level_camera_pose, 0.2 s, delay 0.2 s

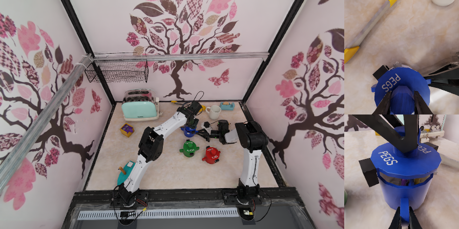R 178 848 544, -91 28 29, 30 0 95, 10. L 121 768 563, 22 89 40, 88 0 -48, 28. Camera 879, -1 76 65, 100 1 0
R544712386409528529530500595010 L530692391522589540588500452028

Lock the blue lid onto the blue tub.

R544712386409528529530500595000 L530697391522589541588500452000
